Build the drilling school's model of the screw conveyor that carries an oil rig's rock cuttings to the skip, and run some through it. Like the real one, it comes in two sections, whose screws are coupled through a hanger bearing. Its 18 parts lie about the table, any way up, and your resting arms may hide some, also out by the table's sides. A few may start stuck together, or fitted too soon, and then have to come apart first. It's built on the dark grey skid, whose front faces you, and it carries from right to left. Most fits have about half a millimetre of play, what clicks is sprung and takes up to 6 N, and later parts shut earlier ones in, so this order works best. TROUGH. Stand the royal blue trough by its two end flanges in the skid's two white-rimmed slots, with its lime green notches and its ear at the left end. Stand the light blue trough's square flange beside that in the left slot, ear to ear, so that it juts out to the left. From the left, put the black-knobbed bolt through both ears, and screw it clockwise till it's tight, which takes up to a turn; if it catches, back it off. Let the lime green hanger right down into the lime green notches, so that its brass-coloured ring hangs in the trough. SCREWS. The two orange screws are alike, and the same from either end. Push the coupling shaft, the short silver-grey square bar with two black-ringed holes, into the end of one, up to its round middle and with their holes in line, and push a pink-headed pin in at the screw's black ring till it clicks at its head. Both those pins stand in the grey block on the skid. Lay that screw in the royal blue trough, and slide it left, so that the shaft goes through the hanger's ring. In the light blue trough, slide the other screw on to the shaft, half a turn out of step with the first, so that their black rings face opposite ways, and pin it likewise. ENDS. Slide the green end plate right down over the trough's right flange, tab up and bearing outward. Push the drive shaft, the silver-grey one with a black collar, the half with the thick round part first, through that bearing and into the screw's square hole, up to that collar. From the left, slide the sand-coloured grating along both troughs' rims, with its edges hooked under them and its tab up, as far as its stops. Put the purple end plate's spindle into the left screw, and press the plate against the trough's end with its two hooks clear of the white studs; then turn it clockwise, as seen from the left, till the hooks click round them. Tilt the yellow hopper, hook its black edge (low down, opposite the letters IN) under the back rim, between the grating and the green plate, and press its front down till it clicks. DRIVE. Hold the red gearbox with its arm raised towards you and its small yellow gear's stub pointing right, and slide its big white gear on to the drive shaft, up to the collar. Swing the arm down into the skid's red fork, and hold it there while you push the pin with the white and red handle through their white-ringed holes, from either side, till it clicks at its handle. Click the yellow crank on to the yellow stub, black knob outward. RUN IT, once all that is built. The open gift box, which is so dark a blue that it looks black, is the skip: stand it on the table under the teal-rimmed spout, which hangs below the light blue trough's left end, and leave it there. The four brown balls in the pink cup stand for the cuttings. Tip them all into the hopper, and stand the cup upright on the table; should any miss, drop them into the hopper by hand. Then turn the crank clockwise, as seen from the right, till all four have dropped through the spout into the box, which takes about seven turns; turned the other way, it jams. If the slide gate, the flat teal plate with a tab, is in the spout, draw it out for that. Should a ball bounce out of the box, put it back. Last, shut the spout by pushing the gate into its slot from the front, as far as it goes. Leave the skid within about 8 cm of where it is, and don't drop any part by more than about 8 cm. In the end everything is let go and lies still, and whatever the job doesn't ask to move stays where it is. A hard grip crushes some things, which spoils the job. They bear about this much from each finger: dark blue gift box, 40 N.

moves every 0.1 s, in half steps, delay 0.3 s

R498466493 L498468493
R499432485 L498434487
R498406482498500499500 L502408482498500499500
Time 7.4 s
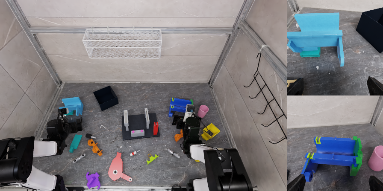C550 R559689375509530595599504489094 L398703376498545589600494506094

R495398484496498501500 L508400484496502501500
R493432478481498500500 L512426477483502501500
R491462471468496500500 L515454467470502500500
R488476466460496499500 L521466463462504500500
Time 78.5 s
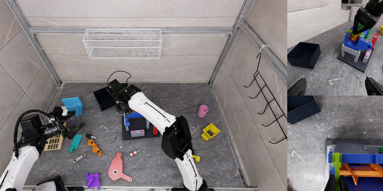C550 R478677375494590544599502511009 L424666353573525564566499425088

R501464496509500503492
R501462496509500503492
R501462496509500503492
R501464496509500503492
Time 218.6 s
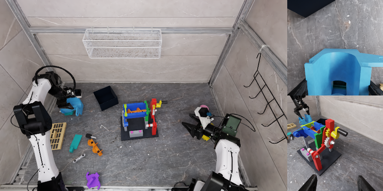C550 R552666351429524566568501573060 L391701401530594515511512401077

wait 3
L499474491
L496446482
L522432472
L547422467
L564422467
L582438465
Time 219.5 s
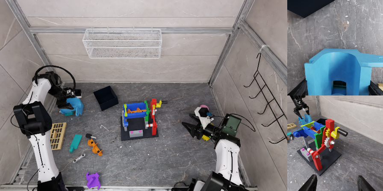C550 R552666351429524566568501573060 L392700400530594514511511401077

L588456466497500501490
L583468467
L577466471499494504490
L574462475501494503490
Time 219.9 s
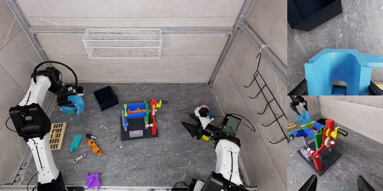C550 R552666351429524566568501573060 L401689396530594516510514401077

L575458477503492503490
L577456478504494501490
L577460478503494503490
L575462477501494503490
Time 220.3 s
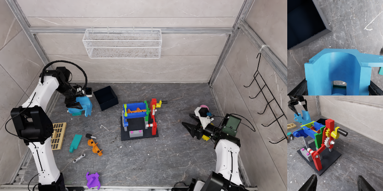C550 R552666351429524566568501573060 L414685390529595513509511401077

L574462475501492503490
L575462473501492503490
L574460470499492502490
L576462469499492502490
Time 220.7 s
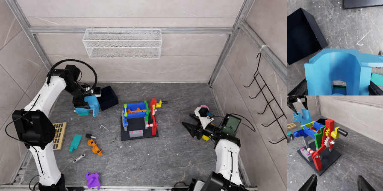C550 R552666351429524566568501573060 L428679386528595514508513401077

L575462471499492502490
L576458475504492501490
L578462476506492502490
L571470478506492502490
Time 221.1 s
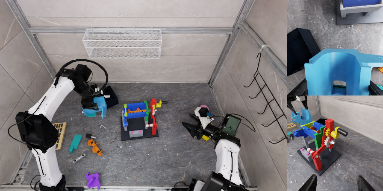C550 R552666351429524566568501573060 L439676381527595514508512401077

L563476481504492501490
L548478489504492499490
L537484496506492500490
L530494500506492500490
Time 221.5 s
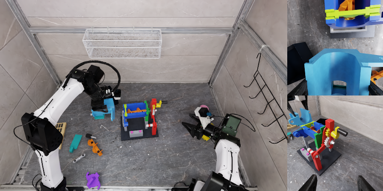C550 R552666351429524566568501573060 L454673375526596512508511401077

L527498503506494500490
L524500504506496500490
L522500503506496500490
L520500505506496500490
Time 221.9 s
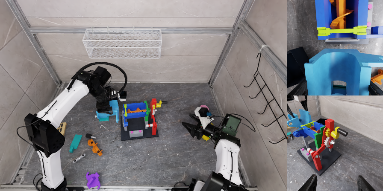C550 R552666351429524566568501573060 L460673372525596512510510401077

L520502505506498500490
L520500505507498498490
L517498506507498498490
L513494506507498498490
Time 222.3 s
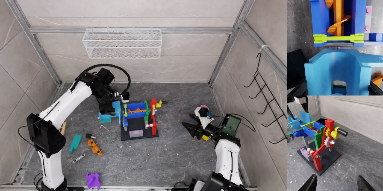C550 R552666351429524566568501573060 L463674371524596512511510401077

L509488510507498498490
L507488511507498498490
L508488509507498498490
L506488508507500498490
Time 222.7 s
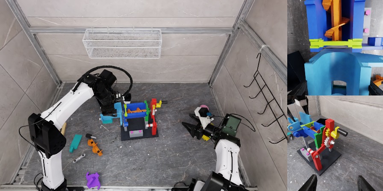C550 R552666351429524566568501573060 L465676371524596512511510401077

L506488506
L502490505
L501492504
L501492503
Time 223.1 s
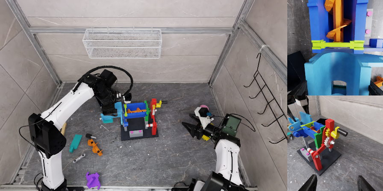C550 R552666351429524566568501573060 L465675371524596514512511401077

L501494503
L501496503
hold
hold
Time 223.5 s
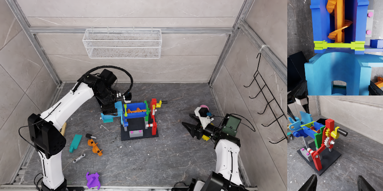C550 R552666351429524566568501573060 L465675372524596515512512401077

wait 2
L504506499499498502490
L511512499497496501490
L513514500
L512518502
L507520504
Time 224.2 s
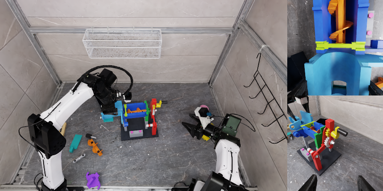C550 R552666351429524566568501573060 L466674372525596516512513402077

L506524506
L506528506
L508532507
L504536506
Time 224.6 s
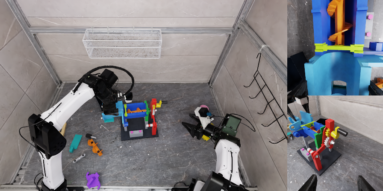C550 R552666351429524566568501573060 L467674372524596516513513402077

L501538503
L497540501495498502490
L498532499
L498522499
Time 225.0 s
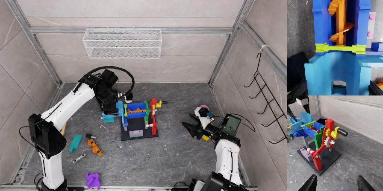C550 R552666351429524566568501573060 L467675372524596517513514402077

L498520499
L498520499
L498520499
L498520499
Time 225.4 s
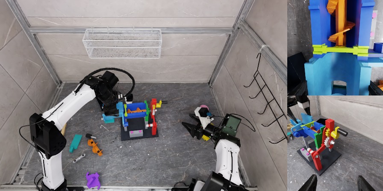C550 R552666351429524566568501573060 L467677372524596516513513402077

L498520499
L498518499
L498518499
L497518501
L500516500
L499512502
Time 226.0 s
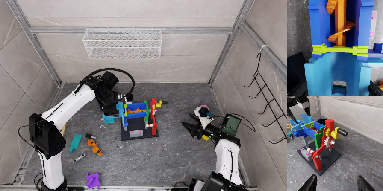C550 R552666351429524566568501573060 L467677372524596516513514402077

L499510502
L499510502
L499508502
L500508500
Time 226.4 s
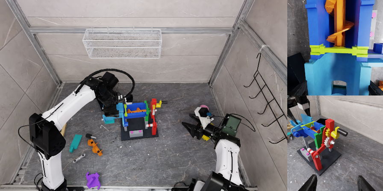C550 R552666351429524566568501573060 L467678372524596516513513402077

L499506502
hold
L498496499
L500496500
L500496500
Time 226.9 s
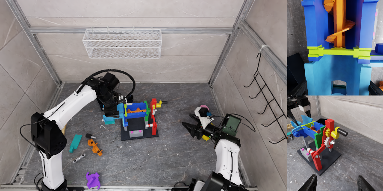C550 R552666351429524566568501573060 L467680372523596515513512402077

L498496499
L498496499
L498496499
L500496500
L500496500
L500496500
L501502498
L503506497
L505510498498498499490
L503514499
L503520497496498501490
L503522497
L503522499
L503522499
L503522499
L503522499
L503522499
L503522499
L503520499
L503520499
L503520499
L503518499
L503518499
L503518499
L503518499
L503516499
L503514499
L503512499
L503512499
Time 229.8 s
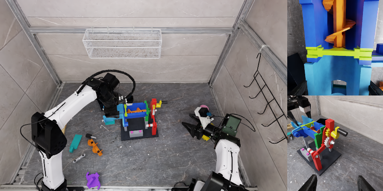C550 R552666351429524566568501573060 L467681372523596514513512402077

L503510499
L503510499
L503510499
L503510499
L503510499
L503510499
L503510499
L503510499
L503510499
L503510499
L501508498497496503490
L500504500496494507490
L496510499493494508490
L496514494493494508490
L494518492493494508490
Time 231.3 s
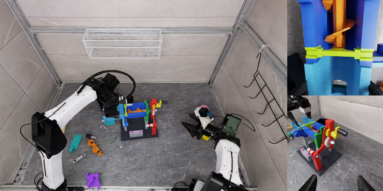C550 R552666351429524566568501573060 L467681372523596514513511401077

L492518491493494508490
L489518494493494508490
L488516498496492507490
L493516496494494506490
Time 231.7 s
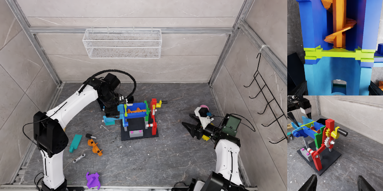C550 R552666351429524566568501573060 L467682372521597513513510401077

L496516492494494506490
L497508497497494503490
L497498501499494502490
L497500501499494502490
L497500501499494502490
L497500501499494502490
L497500501499494502490
L497500501497494501490
L497500501499494502490
L497500501499494502490
L497500501499494502490
L497500501499494502490
L497500501499494502490
L497500501499494502490
L497500501499494502490
L497500501499494502490
L500500500500496500490
L503500497500500500490
L503500497500500500516
L503500497500500500516
L503500497500500500514
L501488496502508501500
L501474496504510499500
L499474496505510498500
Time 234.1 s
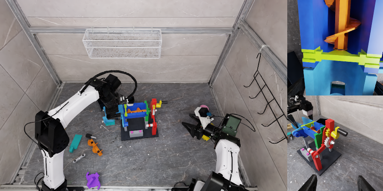C550 R552666351429524566568501573060 L467685372519597512518509402092

L501474498505510498500
L499478497505508498500
L493460496505506498500
L487444495
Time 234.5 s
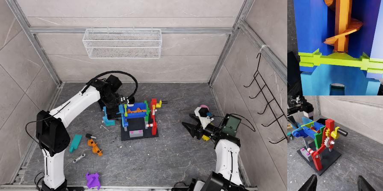C550 R552666351429524566568501573060 L467685372519597512517508402092

L485434495
L484438490
L482450485
L480458485
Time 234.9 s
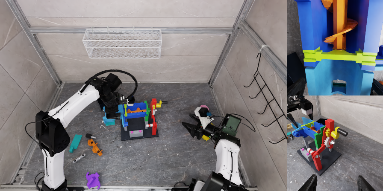C550 R552666351429524566568501573060 L467683372520597512514510401092

L455478478494502504460
L429496472492510510460
L407514464489514513474
L420516468492514512495
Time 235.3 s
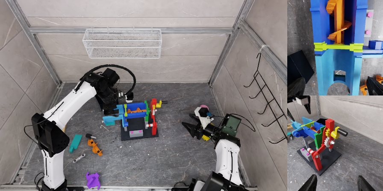C550 R552666351429524566568501573060 L466673371521597515512512401083

L424518470492518512500
L422518467494520513500
L411520463493522514500
L422516469494518513500
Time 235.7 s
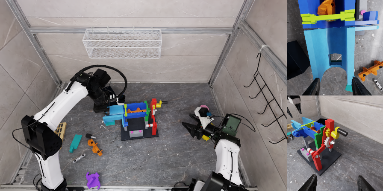C550 R552666351429524566568501573060 L455673367517598510506509401049

L424516470495520513500
L422522467494522513500
L410530461493522514500
L425524472494518513500
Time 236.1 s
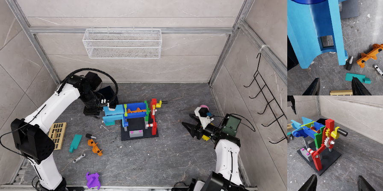C550 R552666351429524566568501573060 L444675363512599507495507400049

L434536477496518511500
L439552479496518511500
L433568473494518511500
L446552484497512509500
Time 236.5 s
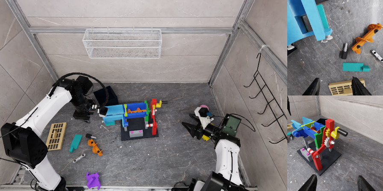C550 R552666351429524566568501573060 L432678358507600503485504401049

L463558496502510507500
L477566500503506503500
L480578497
L482560502501500503500
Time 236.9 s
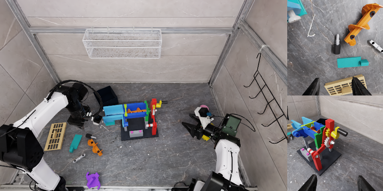C550 R552666351429524566568501573060 L424687354502600499478499403049

L487550508
L489546507
L489550501
L488544498
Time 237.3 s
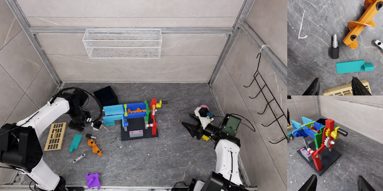C550 R552666351429524566568501573060 L422696353501600498475498403049

L488540498
L489540496
L488542492495498502500
L488542492493498502500
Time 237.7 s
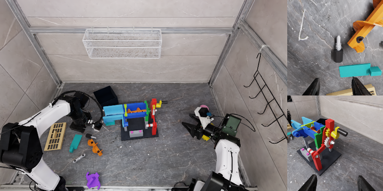C550 R552666351429524566568501573060 L422700354501600502474502404049

L488542492493498502500
L488542492493496502500
L489538490491496501500
L489532490490496503500
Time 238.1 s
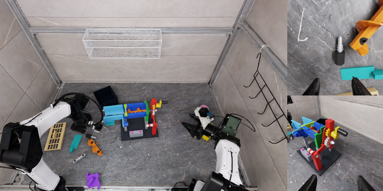C550 R552666351429524566568501573060 L422703355501600503473503404049

L489528490491496501500
L487526487491496501500
L487524487491496501500
L490524486491496501500
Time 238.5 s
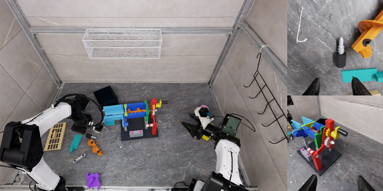C550 R552666351429524566568501573060 L422705355501600503473503404049

L492522487491496501500
L497514490495498502500
L497506497
hold
